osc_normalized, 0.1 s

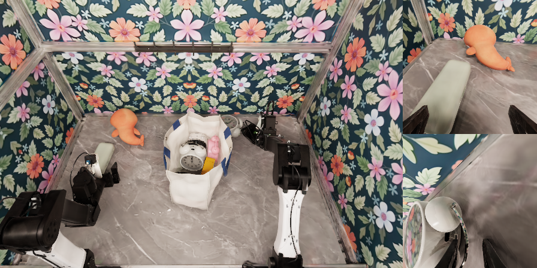R 613 -275 23, 71 36 -61, -21 -72 -66, 29. L 376 334 94, 95 10 -29, 11 -99 0, 92. Camera -124 -57 900, 64 0 -77, 0 -100 0

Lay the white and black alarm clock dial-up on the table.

[-0.039, -0.021, 0.075, -0.005, 0.002, 0.008, 0.35, 0.000, 0.000, 0.000, 0.000, 0.000, 0.000, -1.00]
